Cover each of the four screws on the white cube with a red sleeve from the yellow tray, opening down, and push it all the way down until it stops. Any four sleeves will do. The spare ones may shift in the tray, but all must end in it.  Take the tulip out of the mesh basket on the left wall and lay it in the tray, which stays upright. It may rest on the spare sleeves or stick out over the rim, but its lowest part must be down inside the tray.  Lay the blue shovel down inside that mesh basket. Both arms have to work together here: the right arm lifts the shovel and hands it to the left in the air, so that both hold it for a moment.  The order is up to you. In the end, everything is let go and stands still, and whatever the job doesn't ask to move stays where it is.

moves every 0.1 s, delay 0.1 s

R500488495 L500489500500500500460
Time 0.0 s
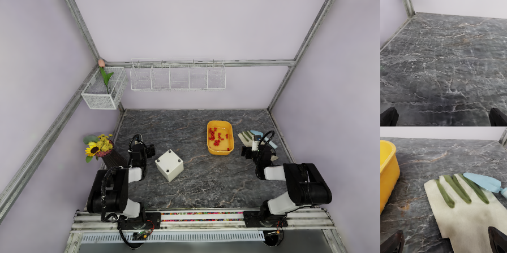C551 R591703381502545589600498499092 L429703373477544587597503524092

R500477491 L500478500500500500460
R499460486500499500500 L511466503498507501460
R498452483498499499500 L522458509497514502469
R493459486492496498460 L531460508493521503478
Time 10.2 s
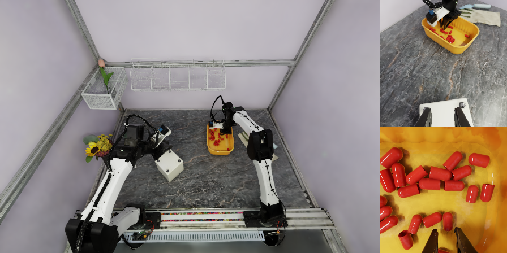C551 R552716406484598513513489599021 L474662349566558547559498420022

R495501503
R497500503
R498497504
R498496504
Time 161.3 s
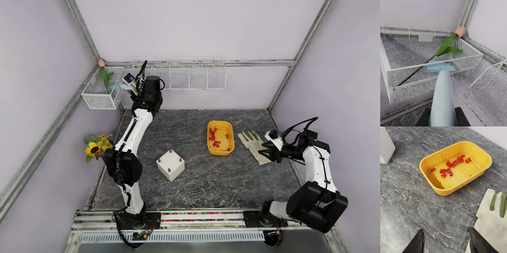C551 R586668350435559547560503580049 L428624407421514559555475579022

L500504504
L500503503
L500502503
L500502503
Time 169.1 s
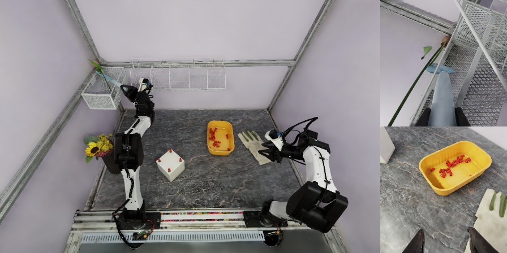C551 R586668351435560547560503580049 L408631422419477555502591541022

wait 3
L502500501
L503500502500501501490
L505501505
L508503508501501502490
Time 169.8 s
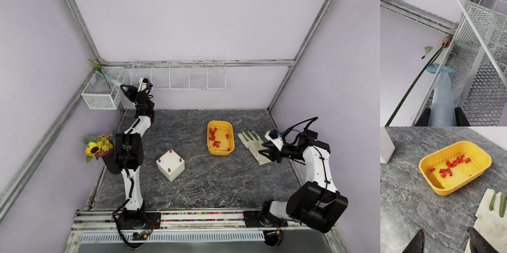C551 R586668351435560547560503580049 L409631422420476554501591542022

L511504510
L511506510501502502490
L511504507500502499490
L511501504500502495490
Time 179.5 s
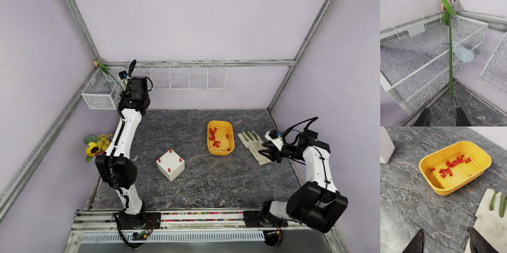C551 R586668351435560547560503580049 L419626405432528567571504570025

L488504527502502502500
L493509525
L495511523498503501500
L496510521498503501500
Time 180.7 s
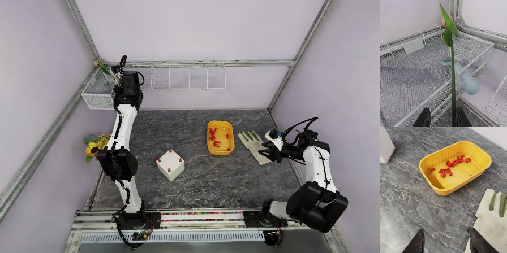C551 R586668351435560547560503580049 L411624414431524569571501571025

L502514511497502501494
L502514511497502501494
L501512510497501501488
L501509507498501501489
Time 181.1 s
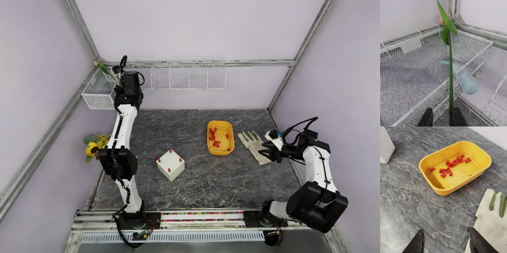C551 R586668351435560547560503580049 L411626416432526569572502570015

L501503504499500501491
L501498501501500500495
L500498500501500500495
hold
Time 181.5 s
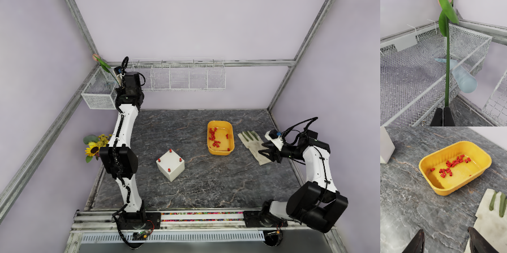C551 R586668351435560547560503580049 L411628417433526569572503569000

hold
hold
L500499499500500500504
hold
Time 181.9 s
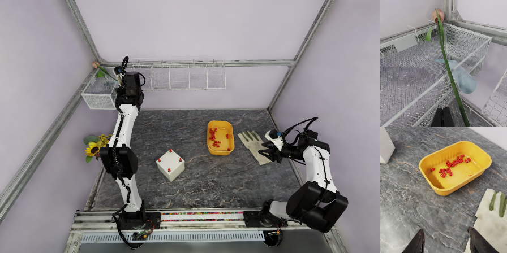C551 R586668351435560547560503580049 L411627417433526569572503569000

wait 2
L503498496
L506497492
L513495485
L517492477
L523484471
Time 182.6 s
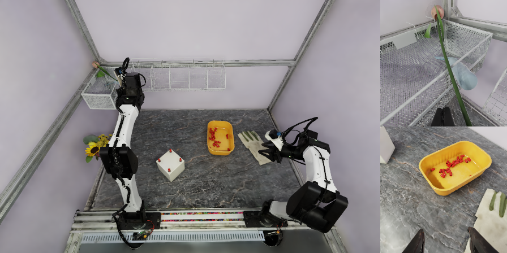C551 R586668351435560547560503580049 L413630416433527569573506569000

L525479468503498500500
L523481472504496500500
L522488479503493501500
L514496485501493501500
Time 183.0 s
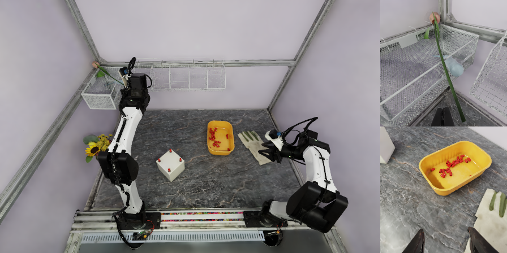C551 R586668351435560547560503580049 L422623410433524570573503569000

L511501490501490503528
L508501494503488504528
L508503497504487504518
L507504500504490503500
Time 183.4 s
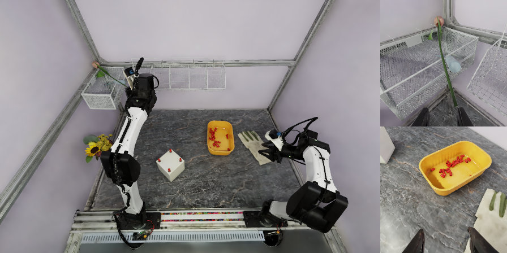C551 R586668351435560547560503580049 L426624408427520565567505574028

L505501500504490503500
L503497499505489503500
L505497500506489503500
L508499500506490503500
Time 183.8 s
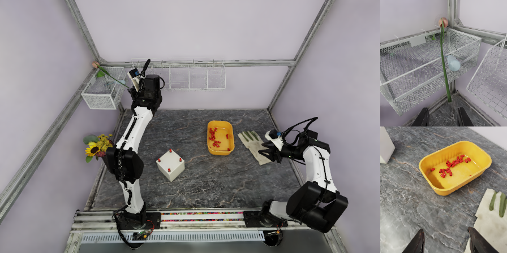C551 R586668351435560547560503580049 L428625410421516560561505579028

L508501500505490504500
L505499499504492503500
L502498498503494502500
L500496497502496501500
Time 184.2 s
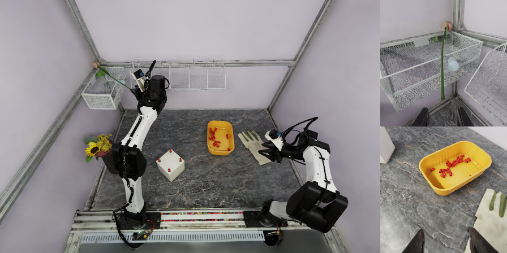C551 R586668351435560547560503580049 L430626411417511555556504583028

L500496497501497501500
L501497498
L501500498
L502501499
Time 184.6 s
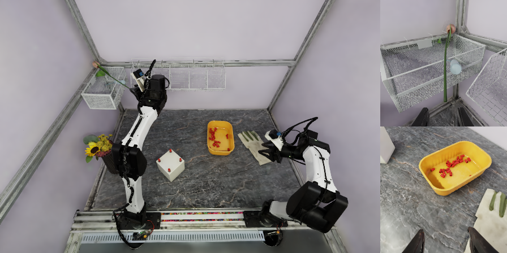C551 R586668351435560547560503580049 L430624410416510553554502584028

L502502500
L502502501
L501502501
hold
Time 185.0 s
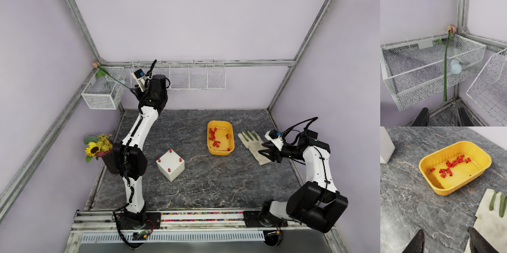C551 R586668351435560547560503580049 L430625410416510553553503585028

hold
hold
L497503501
L494505503501500500500
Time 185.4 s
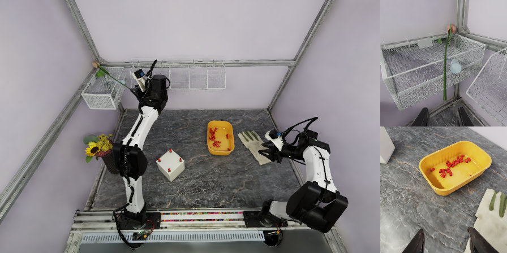C551 R586668351435560547560503580049 L430625410416510553553503585028

L489510507502500501500
L484515512502500502500
L479512514
L476504515503501501500
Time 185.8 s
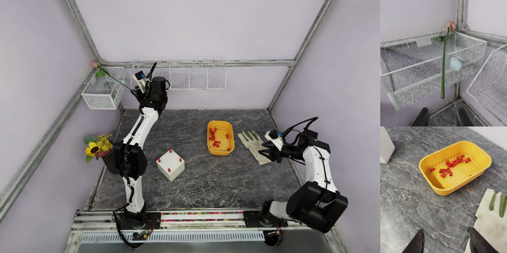C551 R586668351435560547560503580049 L428628412415509552552505585028

L477501516503502500500
L480501517502502500500
L486501515502503499500
L488499513502503499500
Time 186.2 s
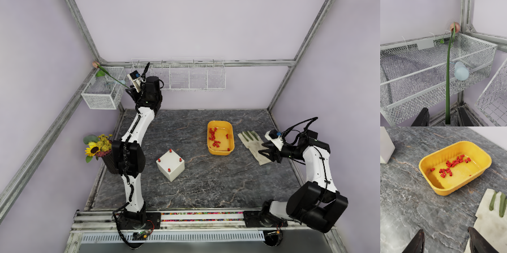C551 R586668351435560547560503580049 L421629416414508551551505586028

L490497510502503499500
L489497509502502499500
L489498509
L489501509
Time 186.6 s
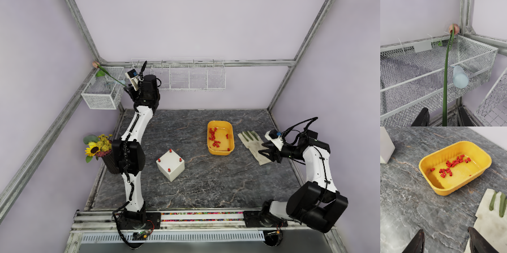C551 R586668351435560547560503580049 L419628418414507551551503586028

L489502509
L490503508
L492502506
L495501505
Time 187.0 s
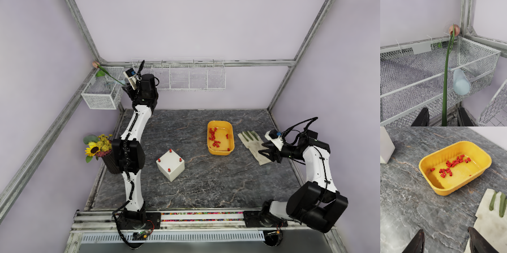C551 R586668351435560547560503580049 L416628419414507551551503586028

L496501504500502500494
L496501504500502500494
L497502504500502500488
L496502504501502500488
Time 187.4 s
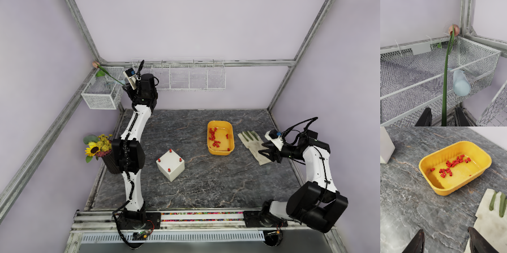C551 R586668351435560547560503580049 L416628420415507552552504585018

L497501503501501500490
L498502502501501500493
L500503501500501500495
L501504501
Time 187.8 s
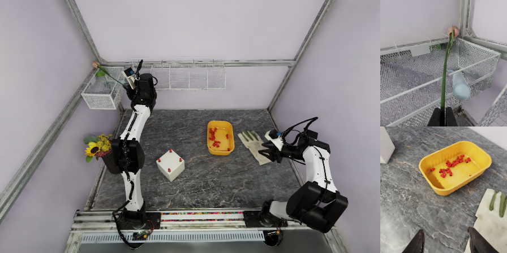C551 R586668351435560547560503580049 L415628420415507553553502585004

L500503500
L500503500
L500503500
L500503500
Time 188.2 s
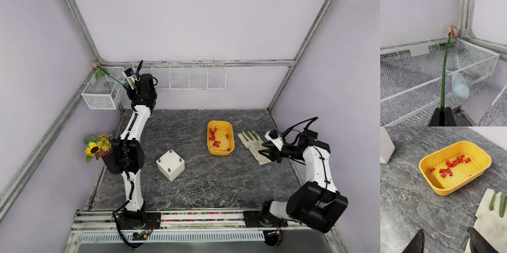C551 R586668351435560547560503580049 L415628420415506553553501585003

L500503500
L500503500
L500502500
L500502500
L500502500
L500502500
L500502500
L500502500
L501502500
L501502500
L500502500
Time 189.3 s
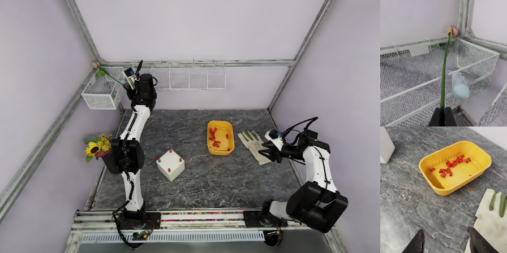C551 R586668351435560547560503580049 L415628420416507553553502585003

L500502500
L500502500
L501502500
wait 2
L503499498
L506497497
L510491494501499501500
L513485491
L517474488503499503500
L522465486504499503500
L527454481506499504500
L528442476510498503500
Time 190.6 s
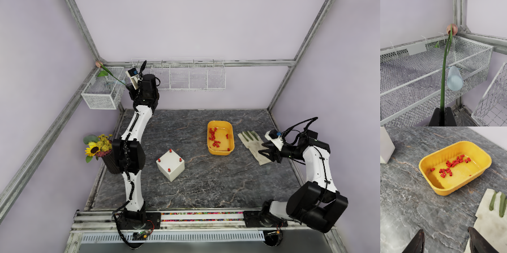C551 R586668351435560547560503580049 L421628420417508555555511582003

L530438468512498501500
L531436460515498500500
L527440457515498498500
L525450454514501497500
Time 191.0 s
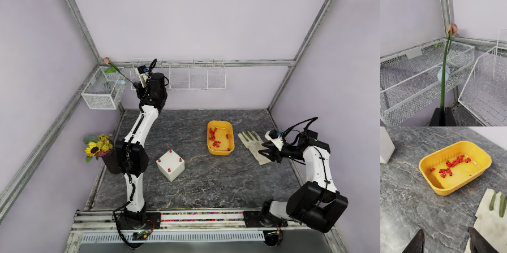C551 R586668351435560547560503580049 L433621414419506559559515579003

L524462454513504495500
L525472455511506495500
L527473457511509493500
L527474458512512492500
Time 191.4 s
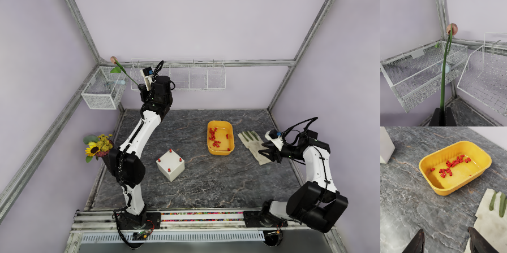C551 R586668351435560547560503580049 L443618403425507566566516573003

L525475459512513491500
L526476460512514490500
L528475461511515490500
L528477463510515490500
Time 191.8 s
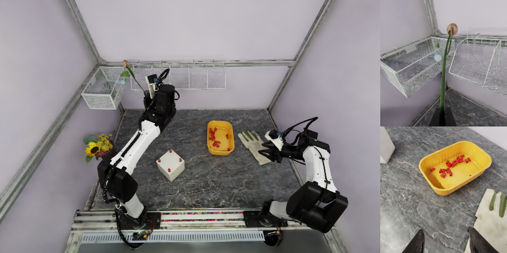C551 R586668351435560547560503580049 L452619391438511577578515561003

L528479463510516490500
L528480463509516489500
L527480465509515489500
L528479465509515488500
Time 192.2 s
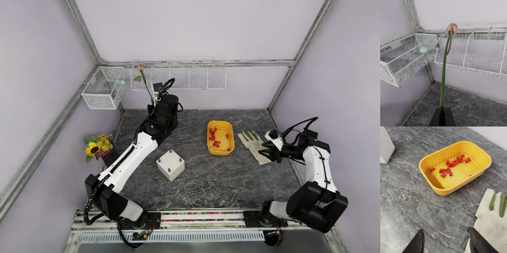C551 R586668351435560547560503580049 L462620380454515588589514544003

L527480464508515488500
L527481465507514488500
L528484468506514489500
L530488472505514490500
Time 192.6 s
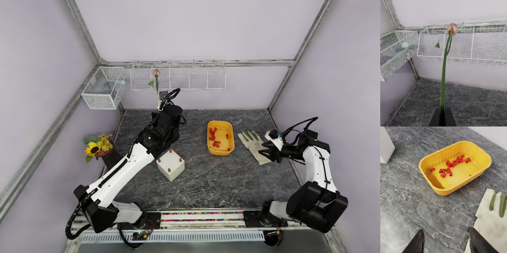C551 R586668351435560547560503580049 L471621369472518594596511527003

L529492476505513491500
L530495482504512493500
L531498487504511494500
L533499490503511494500
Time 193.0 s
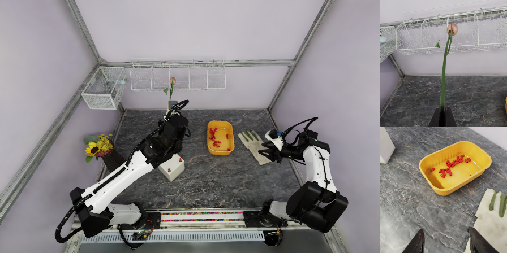C551 R586668351435560547560503580049 L482627363487523596598515510003

L524492494505507493500
L525492497505507493500
L529497498504508495500
L537503499503510496500
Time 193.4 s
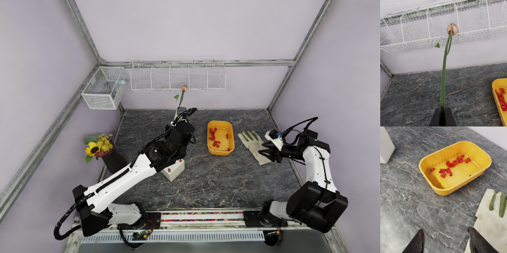C551 R586668351435560547560503580049 L489633360496528596598518498003

L532498500504508495500
L533496501504508495500
L534495500504509494500
L540498500503510495500
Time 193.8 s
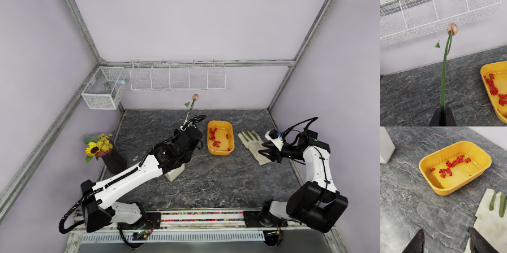C551 R586668351435560547560503580049 L498641359505534594596524486003

L534495501504508494500
L535495501504508494500
L537495501504509494500
L542498500503511494500
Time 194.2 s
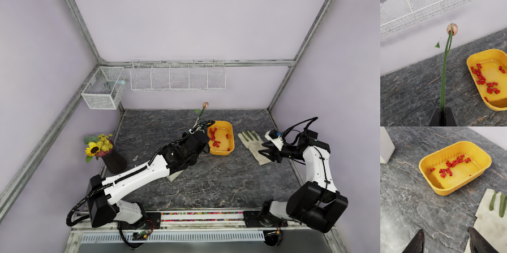C551 R586668351435560547560503580049 L507649358513540591593528474003

L536494501504509494500
L537495502504509494500
L539496502504509494500
L544499502503510494500
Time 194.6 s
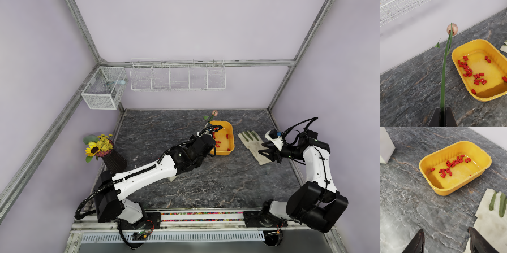C551 R586668351435560547560503580049 L515657356521546586587531462003

L536493502504507493500
L533494503505506491500
L531495505506505490500
L528494505506504489500
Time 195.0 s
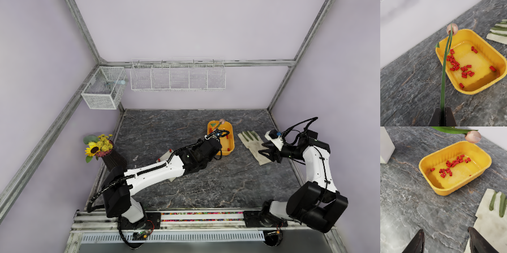C551 R586668351435560547560503580049 L522665355526551582582532453003

L523501506506502490500
L518499506507501489500
L516497507508499488500
L515488508509499487500
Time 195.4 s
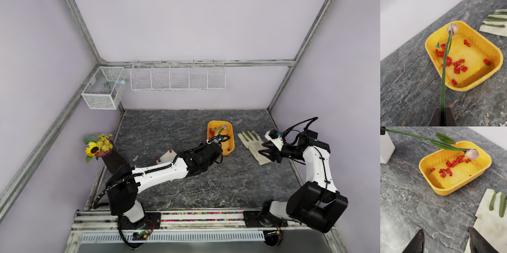C551 R586668351435560547560503580049 L524676354528554579580533449003

L516483509509498487500
L516481509510498486500
L515482510509498487500
L514484509509498488500
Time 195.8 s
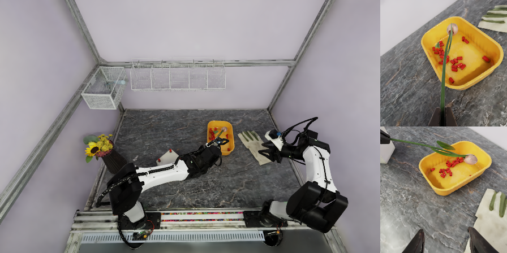C551 R586668351435560547560503580049 L524680354529553580580533449003

L514482509508498488500
L514480509509498488500
L514480509508498488500
L513481509508498488500
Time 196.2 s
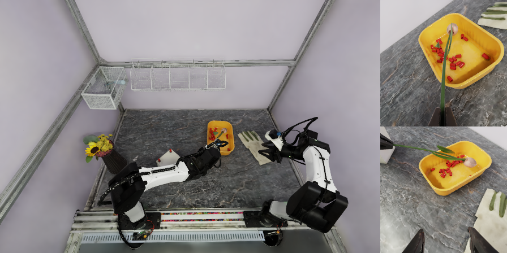C551 R586668351435560547560503580049 L524683354529553580580532449003

L513479509508498489500
L513477509508498489500
L513474510508497489500
L513474509508497489500
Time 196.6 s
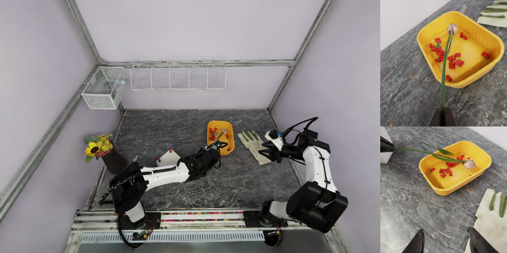C551 R586668351435560547560503580049 L524684354529553580580532449003

L513474509508497489500
L512473509508497489500
L511474509508497489500
L510475508507498490500
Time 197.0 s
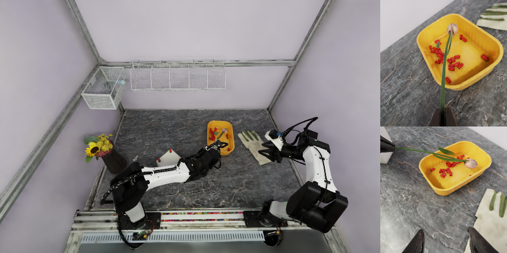C551 R586668351435560547560503580049 L526683355530550581581531450003

L508479507506498492500
L506484505504499494500
L503491503502499497500
L501498501
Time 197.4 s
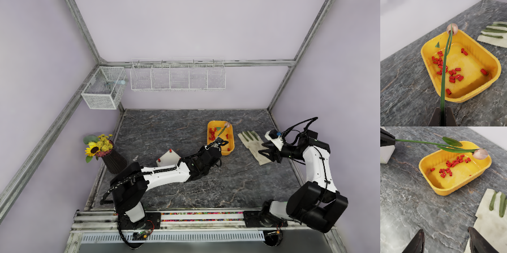C551 R586668351435560547560503580049 L528678357532544584584528453003

hold
L500503499
L500502499
L500502499
L499502499
L499502499
L499502499
L499502499
hold
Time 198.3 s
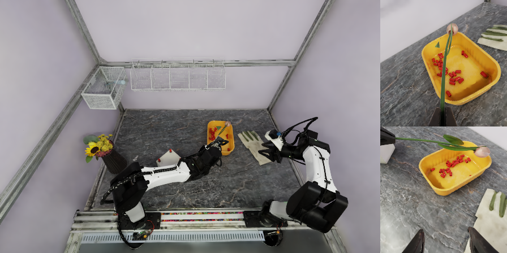C551 R586668351435560547560503580049 L528678357532544584584528454003

hold
hold
hold
hold
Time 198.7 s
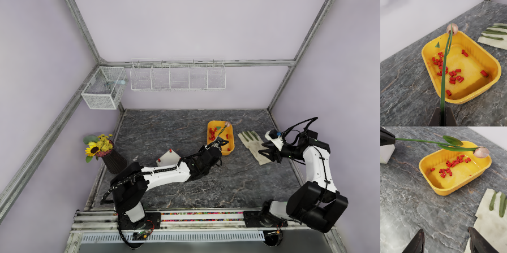C551 R586668351435560547560503580049 L528678357532544584584528453003

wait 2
L499505499
L498509498501501499500
L495520497
L492530496502500498500
L492532496503500498500
L494528497504500497500
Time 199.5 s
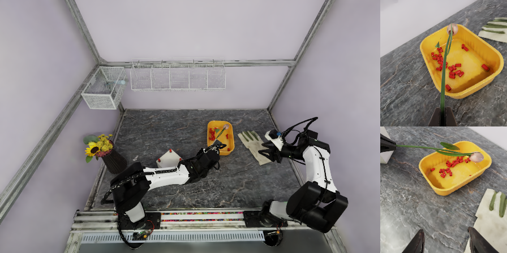C551 R586668351435560547560503580049 L525686355532544584584529453003

L496518499504500497500
L498512501504500496500
L499508501504500497500
L499508501504500498500
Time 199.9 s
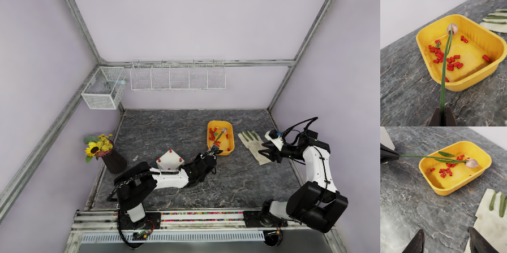C551 R586668351435560547560503580049 L525692354533542584584527454003

L498510501
L498510501
L497509501
L497510500
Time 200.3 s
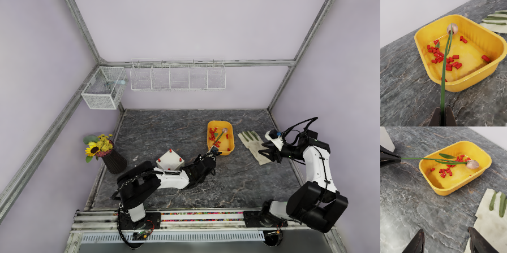C551 R586668351435560547560503580049 L525695355534541585585526454003

L497510500
L496511500
L496509500
L496506500
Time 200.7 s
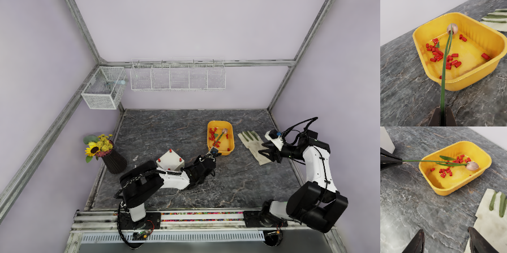C551 R586668351435560547560503580049 L525697355534541585585526454003

L496504500
L496504500
L496504500
L496504500
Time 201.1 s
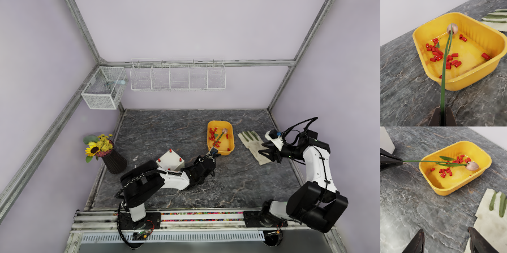C551 R586668351435560547560503580049 L525698354534540585585526454003

L497502500
hold
hold
hold
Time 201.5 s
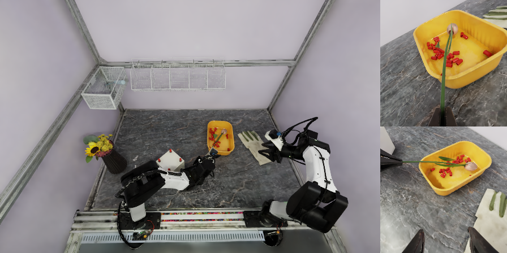C551 R586668351435560547560503580049 L524698354533540586584528454003

hold
hold
hold
L500500501499500500523
L500501501499500500523
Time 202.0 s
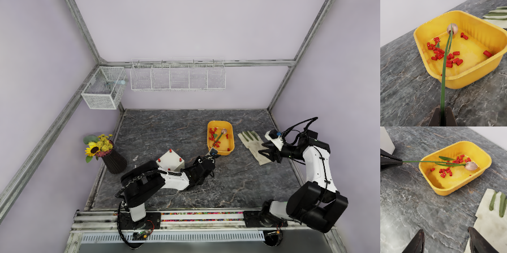C551 R586668351435560547560503580049 L524698354533539586585528454011

L500500500499500500515
hold
hold
hold
